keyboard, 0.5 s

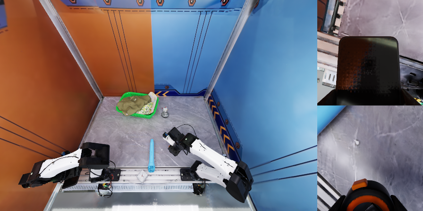R 97 788 275, -20 96 18, 66 0 75, 56. L -526 775 130, -8 97 24, 95 0 32, 76. Camera 892, -1 76 65, 100 1 0

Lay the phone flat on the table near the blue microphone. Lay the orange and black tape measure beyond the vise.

R> d43 f3 w104 e24 x19 L> d62 f1 w128 i2 e29 l1 x18
